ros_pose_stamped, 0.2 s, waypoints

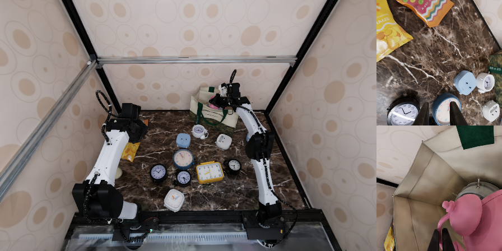R 631 -95 212, 61 59 -53, 17 -75 -64, 5. L 356 290 240, 51 -4 -86, 62 -68 40, 23. Camera -123 68 882, 64 -2 -77, -1 -100 1
right_pose: {position: {x: 0.6307, y: -0.0947, z: 0.2119}, orientation: {x: -0.874, y: 0.037, z: -0.332, w: 0.353}}
right_gripper: {position: 0.0054}
left_pose: {position: {x: 0.3556, y: 0.2905, z: 0.2402}, orientation: {x: 0.886, y: 0.379, z: 0.235, w: 0.122}}
left_gripper: {position: 0.0231}

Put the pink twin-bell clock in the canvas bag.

right_pose: {position: {x: 0.6306, y: -0.0940, z: 0.2181}, orientation: {x: -0.871, y: 0.035, z: -0.338, w: 0.355}}
right_gripper: {position: 0.0000}
left_pose: {position: {x: 0.3556, y: 0.2904, z: 0.2399}, orientation: {x: 0.886, y: 0.379, z: 0.235, w: 0.123}}
left_gripper: {position: 0.0236}
